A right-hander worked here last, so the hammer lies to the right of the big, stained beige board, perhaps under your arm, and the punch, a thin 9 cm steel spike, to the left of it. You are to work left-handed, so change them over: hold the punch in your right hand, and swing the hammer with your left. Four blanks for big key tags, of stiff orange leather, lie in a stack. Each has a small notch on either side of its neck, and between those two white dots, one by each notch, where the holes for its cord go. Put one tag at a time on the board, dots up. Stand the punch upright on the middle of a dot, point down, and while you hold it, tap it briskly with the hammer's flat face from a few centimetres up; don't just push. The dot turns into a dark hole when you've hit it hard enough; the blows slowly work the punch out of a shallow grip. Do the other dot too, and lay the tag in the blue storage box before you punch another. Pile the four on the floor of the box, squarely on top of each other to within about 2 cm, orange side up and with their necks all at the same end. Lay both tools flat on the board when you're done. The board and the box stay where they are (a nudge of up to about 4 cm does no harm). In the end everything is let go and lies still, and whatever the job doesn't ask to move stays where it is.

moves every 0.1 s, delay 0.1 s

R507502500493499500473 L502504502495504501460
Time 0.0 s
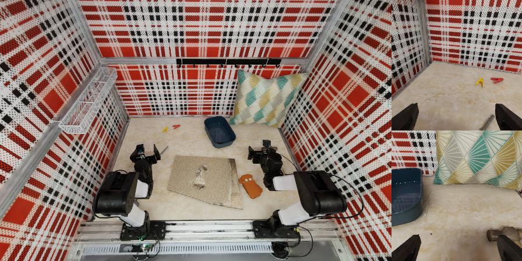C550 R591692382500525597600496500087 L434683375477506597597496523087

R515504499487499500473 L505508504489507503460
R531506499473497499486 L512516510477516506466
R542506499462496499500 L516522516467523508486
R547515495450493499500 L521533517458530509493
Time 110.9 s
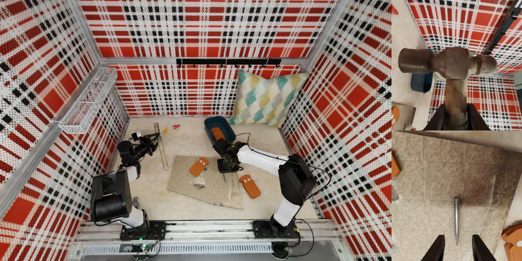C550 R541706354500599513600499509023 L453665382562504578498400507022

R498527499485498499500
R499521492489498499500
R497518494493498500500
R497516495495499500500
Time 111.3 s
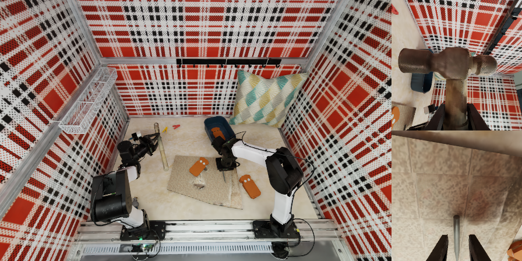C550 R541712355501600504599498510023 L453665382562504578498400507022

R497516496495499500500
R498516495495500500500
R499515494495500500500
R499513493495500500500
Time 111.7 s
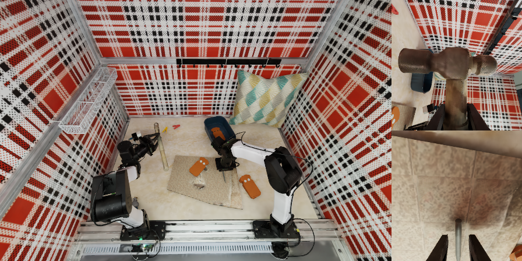C550 R541713356501600505599499510023 L453665382562504578498400507022

R500513493494500500500
R500512493494500499500
R500512493495500499500
R500510494495500499500
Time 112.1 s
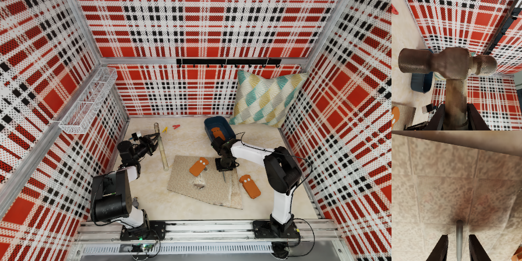C550 R541715355501600503599499510023 L453665382562504578498400507022

R500506496497500500500
R500502497
R501502498
R501502498
R501502498
R501502498
R501502498
R501502498
R501502498
R501502498
R501502498
R501501498
R501502498499500499478
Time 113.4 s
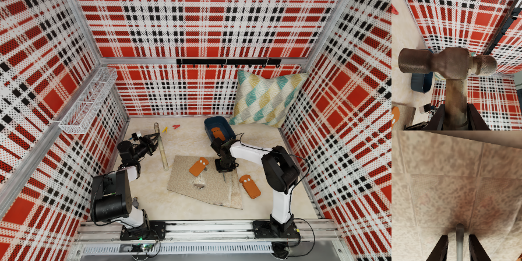C550 R541715354501600501599499510023 L453665382562504578498400507022

R501502498499500499478
R501502499499500499493
R502501499500500499494
R501501499500500499493
R501501499
R502501499
R502501500
R502501500
R496490503501495502493
R490478507503489505493
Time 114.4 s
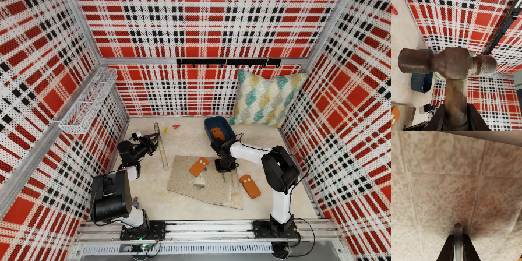C550 R540715354500600501599500511008 L453665382562504578498400507022

R477457517513481515494
R463435530525476526494
R455415538537473537494
R453402541545471544493
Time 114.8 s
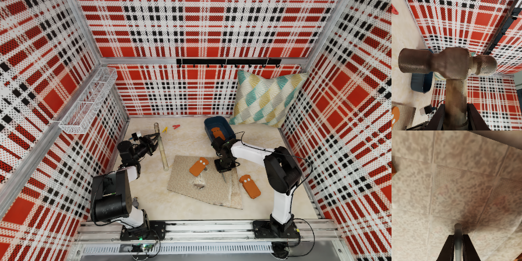C550 R537709355487599507595511530008 L453665382562504578498400507022

R456407537547470544493
R456416533547469543493
R457426526547468542493
R459426522548468542493
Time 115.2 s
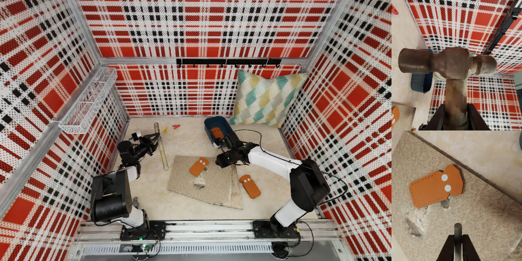C550 R530697360449582527576529558008 L453665382562504578498400507022

R462422519550468542493 L509500497501503500490
R463415518553468543493 L517499494500505499490
R467412514554468543493 L537497487500511499490
R471413510554468542493 L555496480500517498490
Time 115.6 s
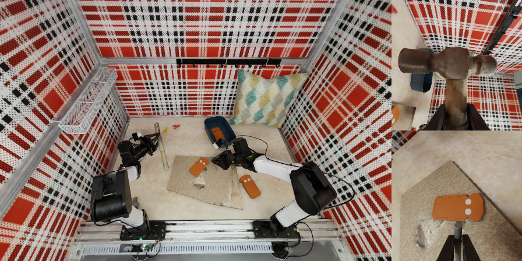C550 R524692362419550530548529582008 L456664382564504577498400507022

R476426506550470539493 L566495475500521497490
R481438501547471536493 L568496472500522497490
R484457503539476529493 L566496472499522497490
R486472507532480524493 L565496473499521497490
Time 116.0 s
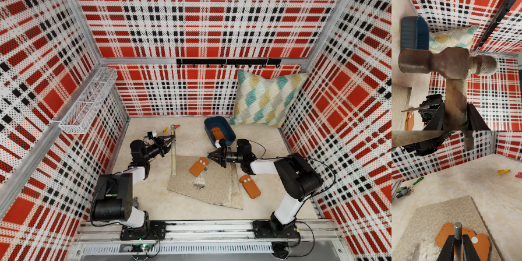C550 R518689366403517518521516597008 L478662374581502559498400507022

R487483510525486518493 L561497474499520497490
R487486513521491514493 L556497477500518497490
R489482510519494511493 L546500480500515498490
R490482507517496509493 L538503483500512498490
